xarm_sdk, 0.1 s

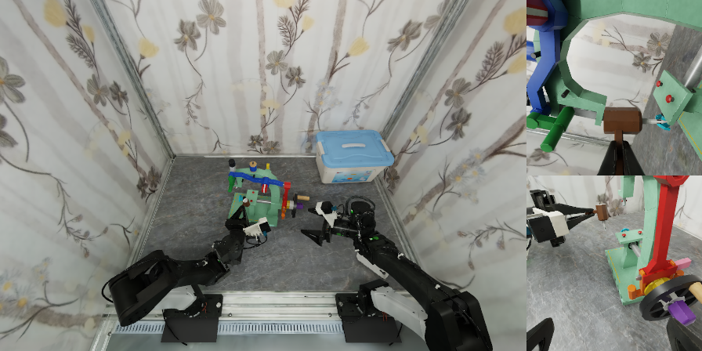R 239 -107 184, 36 89 -29, 92 -39 -5, 94. L 283 138 191, 99 -12 2, -1 -22 -97, 6. Camera -126 60 897, 63 0 -78, 0 -100 0
right.set_servo_cartesian([239.3, -107.0, 183.9, -170.2, -73.1, 57.7])
right.set_gripper_position(838)
left.set_servo_cartesian([283.2, 137.6, 191.1, -89.1, -13.0, -96.9])
left.set_gripper_position(56)

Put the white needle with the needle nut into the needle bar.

right.set_servo_cartesian([221.9, -140.2, 170.2, -168.5, -63.0, 54.6])
right.set_gripper_position(839)
left.set_servo_cartesian([295.5, 172.6, 181.7, -91.5, -12.1, -87.9])
left.set_gripper_position(0)
